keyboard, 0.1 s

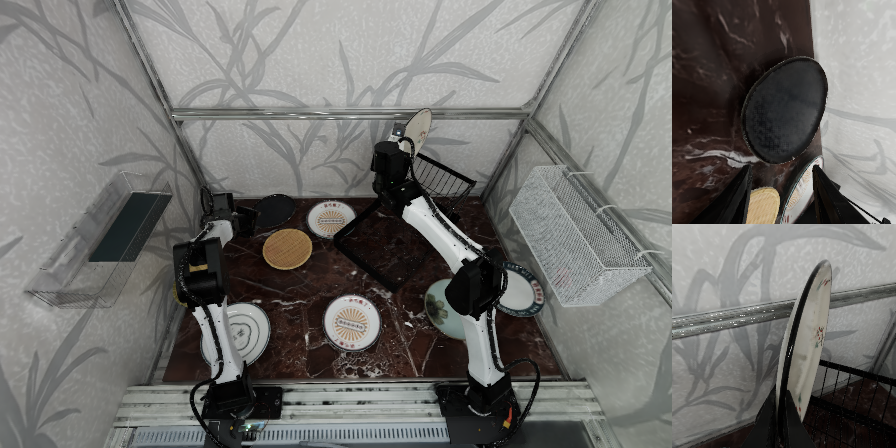R 173 514 708, 29 10 95, 95 6 -29, 6. L -295 809 687, 25 67 70, 23 -75 62, 48. Camera 883, 0 77 64, 100 0 0

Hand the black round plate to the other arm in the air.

R> d3 s2 x6 L> d2 f11 w5
